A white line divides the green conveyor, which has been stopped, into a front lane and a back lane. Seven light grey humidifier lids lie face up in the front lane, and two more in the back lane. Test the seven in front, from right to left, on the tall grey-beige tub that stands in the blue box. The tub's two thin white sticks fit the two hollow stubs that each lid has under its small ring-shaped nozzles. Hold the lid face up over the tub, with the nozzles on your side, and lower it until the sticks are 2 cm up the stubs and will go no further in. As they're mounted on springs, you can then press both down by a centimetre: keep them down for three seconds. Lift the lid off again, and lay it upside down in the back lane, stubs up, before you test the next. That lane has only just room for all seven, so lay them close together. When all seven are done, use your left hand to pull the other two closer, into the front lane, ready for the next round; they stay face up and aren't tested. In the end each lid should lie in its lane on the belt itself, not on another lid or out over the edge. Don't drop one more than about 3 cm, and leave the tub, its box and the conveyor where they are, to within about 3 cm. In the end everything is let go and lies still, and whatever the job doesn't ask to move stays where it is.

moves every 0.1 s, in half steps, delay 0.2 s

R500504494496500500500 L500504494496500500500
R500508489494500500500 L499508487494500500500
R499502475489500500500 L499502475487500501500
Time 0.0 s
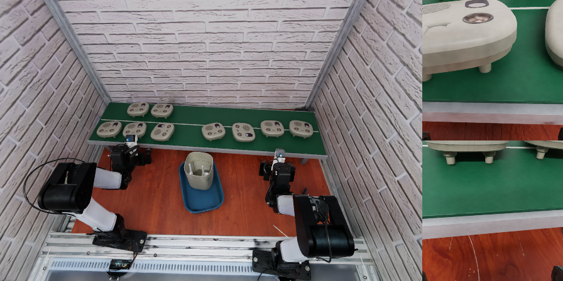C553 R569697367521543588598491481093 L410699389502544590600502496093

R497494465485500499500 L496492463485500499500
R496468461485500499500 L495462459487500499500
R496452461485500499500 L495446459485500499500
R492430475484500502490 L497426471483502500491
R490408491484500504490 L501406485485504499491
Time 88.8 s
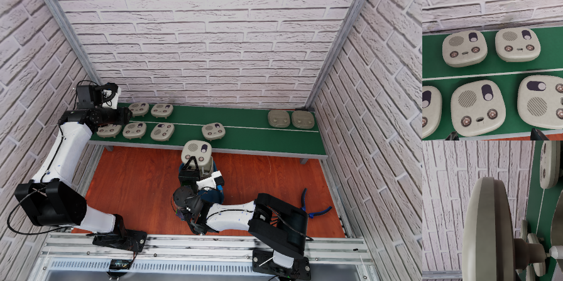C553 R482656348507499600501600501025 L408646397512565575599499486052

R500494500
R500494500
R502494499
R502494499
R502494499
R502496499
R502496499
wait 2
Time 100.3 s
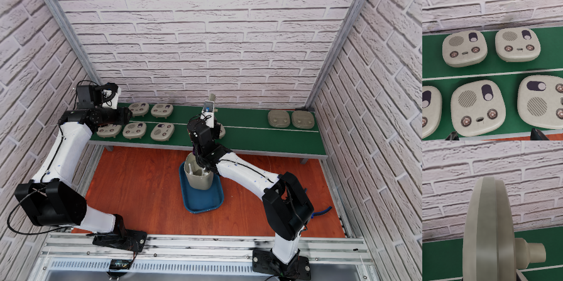C553 R499644395510518598599494491025 L408646397512565575599499486052

R590544598461464382490
R598548593459460385490
R607550587462458390490
R612550583464456396490
R614560574467456405490
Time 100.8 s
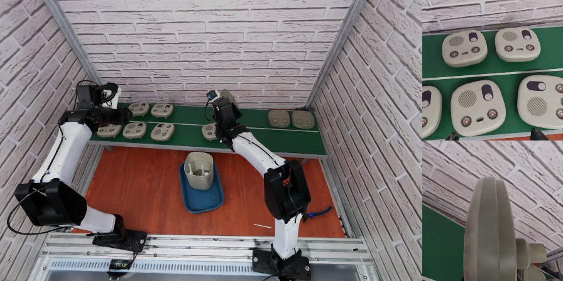C553 R522653414514536592569430517025 L408646397512565575599499486052

R612568568469456415490
R601580555474462433490
R590584549479468446490
R560572539487478466490
R537558535496484480490
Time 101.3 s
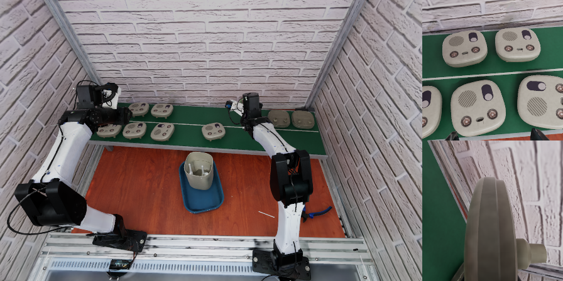C553 R549670425518550584521414547025 L408646397512565575599499486052

R515540533503490492490
R501526530508492499490
R497518525510496503490
R498514522510498503490
R498510518508500505490
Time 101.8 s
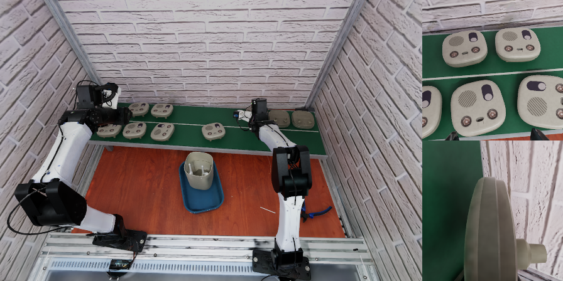C553 R555682428518554582509416554025 L408646397512565575599499486052

R499508515508500505490
R499506513507500506490
R498504511507500506490
R500506511506500504490
R500506511506502504490
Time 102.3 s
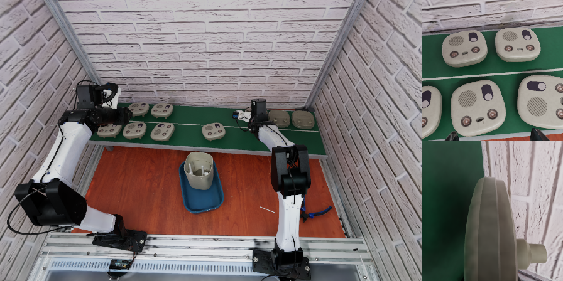C553 R554682429518554583508416553025 L408646397512565575599499486052

R499506509506502504490
R500504504
hold
hold
R501496502
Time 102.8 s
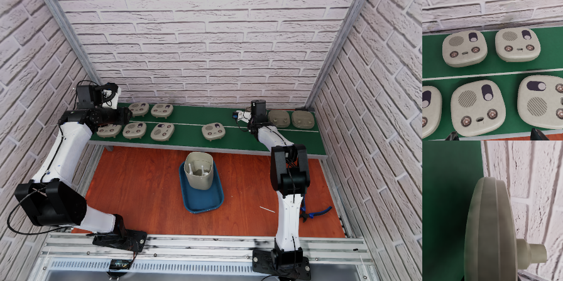C553 R554684430517552584509415551025 L408646397512565575599499486052

hold
hold
hold
R500500500498500501521
R500500500498500501521
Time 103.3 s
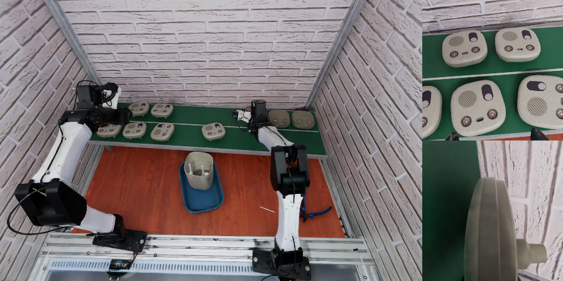C553 R554683430517551584510414550025 L408646397512565575599499486052

R500500500497500499515
hold
hold
hold
R501506497
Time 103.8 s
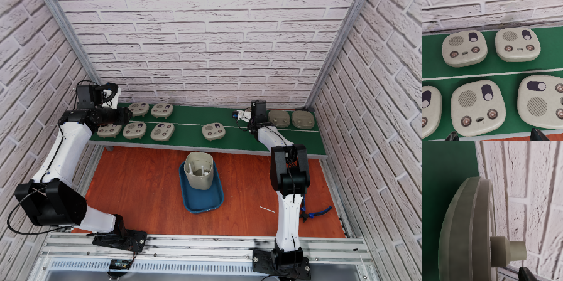C553 R554683431517551584511414550044 L408646397512565575599499486052

R500512496494498500500
R500522494492500501500
R500530494490500502500
R497528486492500501500
R493526477494500500500
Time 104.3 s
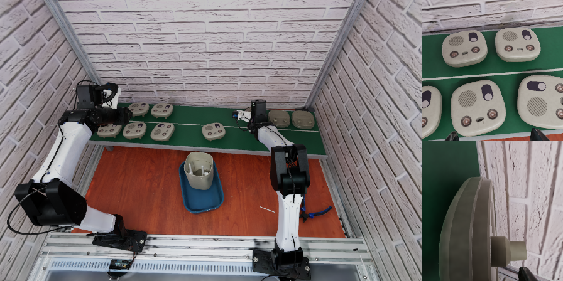C553 R554683430517552584511415551044 L408646397512565575599499486052

R489524459
R489522444
R489500438498500501500
R484474437
R484476448501500502500
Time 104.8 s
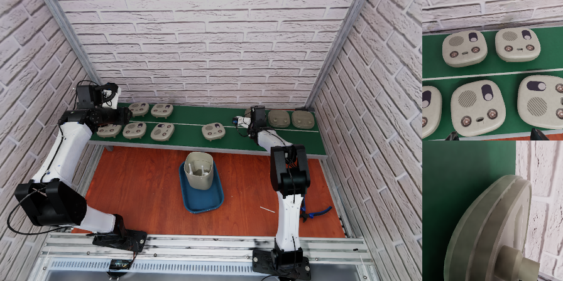C553 R554691425517556581511417555044 L408646397512565575599499486052

R487478462
R493482477
R496490480
R497492482
R498492484
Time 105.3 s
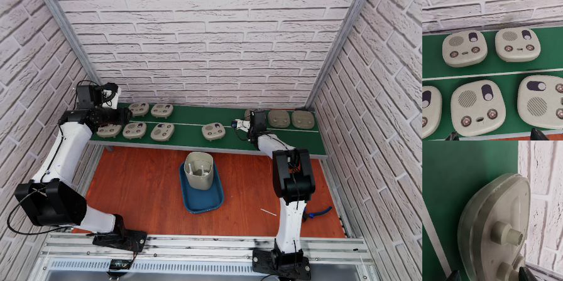C553 R552689419515556581512417555044 L408646397512565575599499486052

R498492484
R498490484
R497490486
R497490493
R499494496
hold
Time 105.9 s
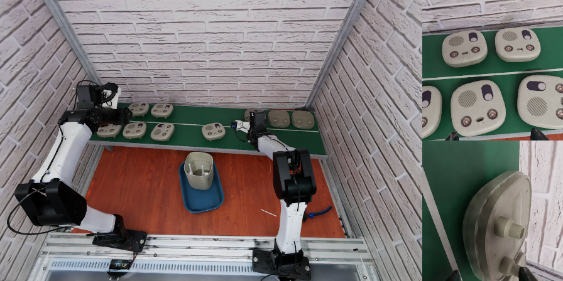C553 R552688418516556581512417555044 L408646397512565575599499486052

R501506497
R499506498
R500506500
hold
hold
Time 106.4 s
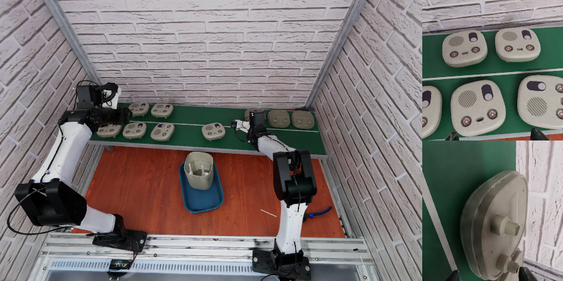C553 R552688417516556581512417555044 L408646397512565575599499486052

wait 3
R500502496
R500500489496500500500
R495484481498504507500
R491466471499506513500
R477442468508516538500
R466426473518524557500
R452442476521534582500
R442466478521538599500
R437490477518540611500
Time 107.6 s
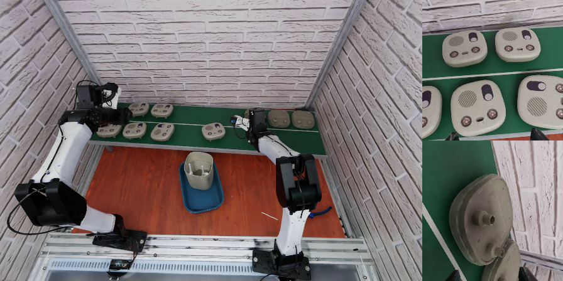C553 R547677413513553584535418546044 L408646397512565575599499486052

R434496479516540618500
R434486479516540623500
R432472479516540625500
R432464479515538627500
R432464479513538628500
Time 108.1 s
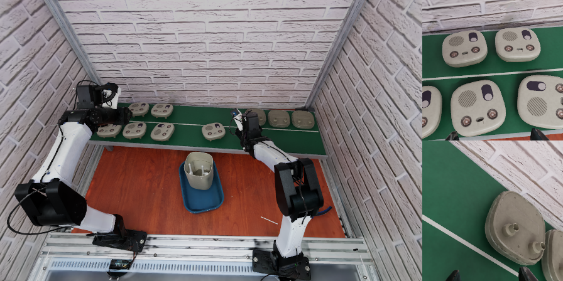C553 R536679407501552586587458524044 L408646397512565575599499486052

R433466477507536628500
R435470476503534628500
R436470473499532629500
R437468471497532630500
R436468469492530630500
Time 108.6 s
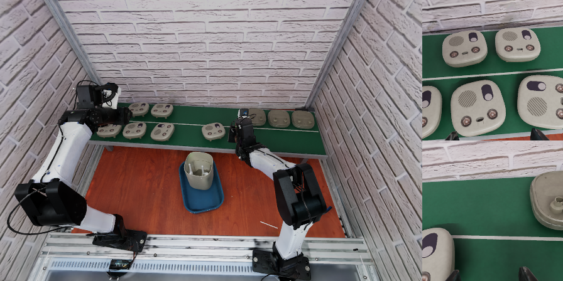C553 R524677401486545588596529500044 L408646397512565575599499486052

R438468466490528628500
R439466466487526625500
R443468464484524624500
R450472470486518608505
R455478472489512594505
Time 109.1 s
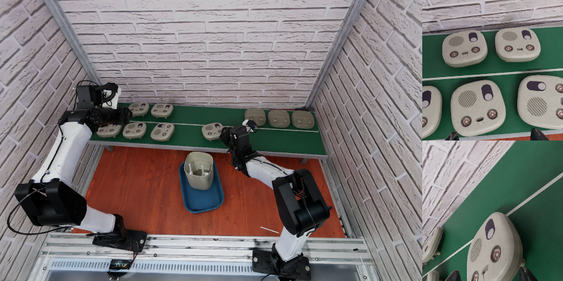C553 R512675393473537589549585479044 L408646397512565575599499486052

R467502481494508567500
R476520488498504546500
R483534496499500526500
R488550502501498513500
R491554504498498505500
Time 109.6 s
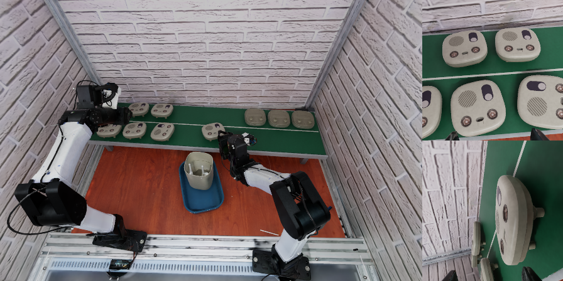C553 R507676389466531589511595471049 L408646397512565575599499486052

R493550503498498501500
R493532503
R493520503
R494518500
R494518500
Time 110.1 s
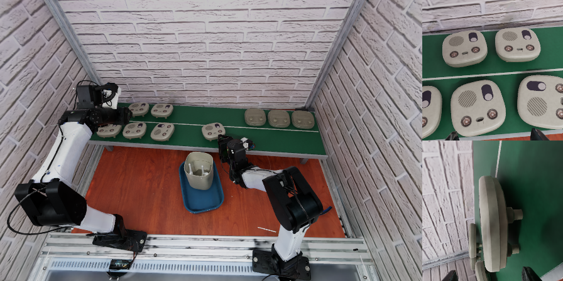C553 R507683389466530589507595470049 L408646397512565575599499486052

R494520500
R494522500497496497500
R494522500497496497500
R496520500497496497500
R497510499
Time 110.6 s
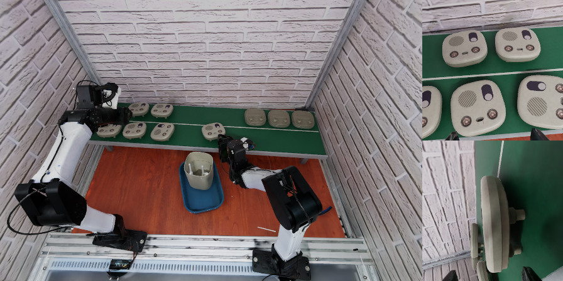C553 R507683389466530589506595470049 L408646397512565575599499486052

hold
hold
hold
hold
R500502504
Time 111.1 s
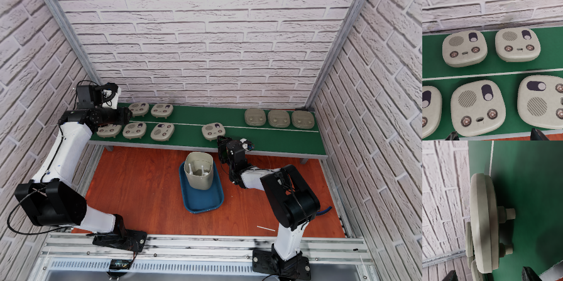C553 R506685389464531588507595470049 L408646397512565575599499486052

R498502507
R495504519
R491502531
R486496546
R484490553
